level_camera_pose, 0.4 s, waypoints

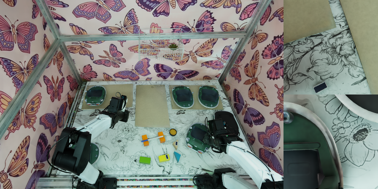R 384 828 333, 21 90 39, 83 5 -56, 19. L -126 795 497, 18 79 59, 96 -1 -28, 24. Camera 883, -1 77 63, 100 2 0
R596707333521590539583505444019 L469699374518579559596499472024

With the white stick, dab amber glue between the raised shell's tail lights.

R589697331501595531560524424000 L490701357545580540568499426024
